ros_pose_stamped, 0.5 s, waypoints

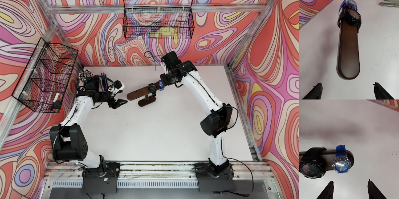R 450 -59 216, 42 19 -89, 37 -93 -2, 48. L 369 192 176, 34 -75 -57, -90 -43 1, 74. Camera -83 19 938, 49 2 -87, 0 -100 -2
right_pose: {position: {x: 0.4495, y: -0.0589, z: 0.2159}, orientation: {x: -0.954, y: -0.182, z: -0.232, w: 0.055}}
right_gripper: {position: 0.0477}
left_pose: {position: {x: 0.3691, y: 0.1917, z: 0.1757}, orientation: {x: 0.750, y: -0.472, z: 0.388, w: 0.252}}
left_gripper: {position: 0.0741}

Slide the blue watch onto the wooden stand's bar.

right_pose: {position: {x: 0.4502, y: -0.0578, z: 0.2104}, orientation: {x: -0.955, y: -0.182, z: -0.226, w: 0.053}}
right_gripper: {position: 0.0475}
left_gripper: {position: 0.0737}
